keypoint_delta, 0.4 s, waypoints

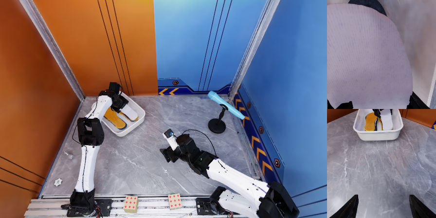R 13 724 374, -56 57 60, 73 0 69, 75. L -293 821 729, 11 89 44, 63 -41 66, 62. Camera 878, -1 76 65, 100 1 0

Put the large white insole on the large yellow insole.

R500500500497500497503500503 L501502501486507487511491512
